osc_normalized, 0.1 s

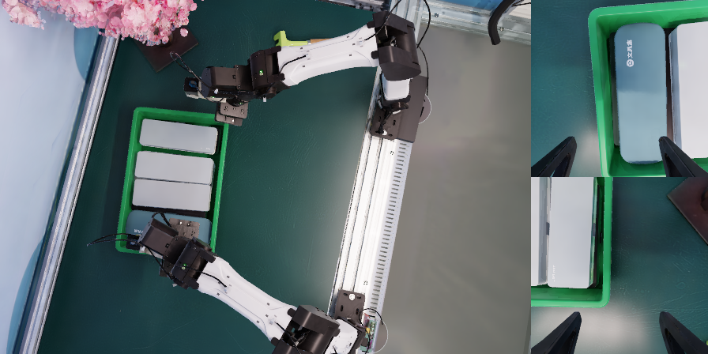R 419 -180 132, 43 4 -90, 13 -99 2, 79. L 452 182 118, 36 4 -93, 6 -100 -2, 82. Camera 250 88 1191, 3 -10 -99, -98 -22 0

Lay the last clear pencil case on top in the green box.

[-0.056, -0.061, 0.009, 0.004, -0.012, 0.005, -0.73, -0.074, 0.061, 0.013, -0.004, -0.020, -0.022, -0.75]
